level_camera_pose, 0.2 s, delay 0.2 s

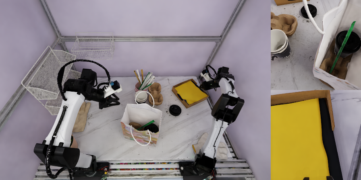R 525 775 667, -19 84 51, 95 2 32, 16. L -91 563 381, 75 64 15, 20 -1 -98, 22. Camera 876, 0 78 63, 100 0 0
R631694417481584551595502532016 L477641345575564515520499402022

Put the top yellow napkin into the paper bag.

R631694417481584551595502532015 L469635349581551530534501406022
